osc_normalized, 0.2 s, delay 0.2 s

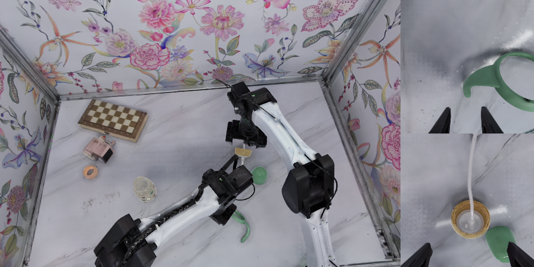R 436 -159 93, -1 0 -100, -26 -97 1, 81. L 225 -38 57, 0 1 -100, -68 -74 0, 32. Camera 50 2 902, 47 -2 -88, -8 -100 -2

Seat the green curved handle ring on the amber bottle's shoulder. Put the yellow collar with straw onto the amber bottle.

[0.000, 0.000, 0.000, 0.000, 0.000, 0.000, -0.72, -0.003, 0.002, -0.005, 0.000, 0.000, 0.000, 0.32]
